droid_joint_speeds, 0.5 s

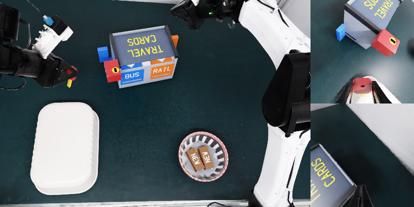R joints 7 126 111 -33 -39 -36, 548 -129 179, 43 69 -58, 85 -53 0, 0. L joints -9 93 67 -35 35 21, 367 154 150, 30 -62 -72, -68 -67 29, 28. Camera 1 2 714, 43 -10 -90, -5 -99 9

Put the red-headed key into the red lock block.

[0.00, 0.00, 0.00, 0.00, 0.00, 0.00, 1.00, -0.05, 0.00, -0.19, 0.56, 0.29, 0.00, 1.00]
